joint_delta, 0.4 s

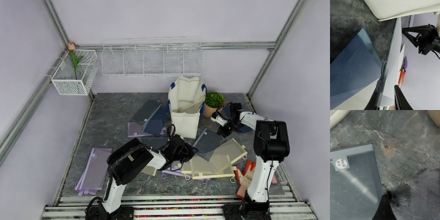R joints -3 120 80 -41 -20 -42, 422 -274 16, 18 32 -93, 65 -75 -13, 0. L joints -50 116 51 36 15 -81, 287 -107 49, 33 -81 -48, 19 -44 88, 21. Camera -109 70 900, 63 -2 -78, -2 -100 0

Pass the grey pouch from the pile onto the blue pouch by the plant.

R487465574371506484500 L500469497546508487479
